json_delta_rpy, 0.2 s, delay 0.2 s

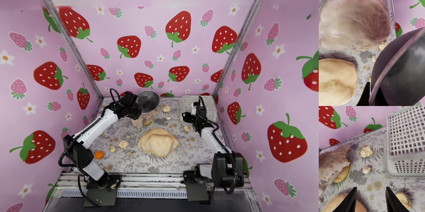R 372 -262 180, 77 29 -56, 1 -89 -45, 45. L 373 59 245, 51 -34 -79, 67 -43 61, 7. Camera -133 -60 899, 64 -1 -77, -4 -100 -2

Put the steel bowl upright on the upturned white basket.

{"right": {"position": {"x": -2.7, "y": 7.7, "z": 9.2}, "rotation": {"roll": 1.7, "pitch": 4.4, "yaw": -0.2}, "grip": 0.48}, "left": {"position": {"x": -6.3, "y": -13.2, "z": -10.7}, "rotation": {"roll": 1.3, "pitch": 1.7, "yaw": -2.3}, "grip": 0.00}}
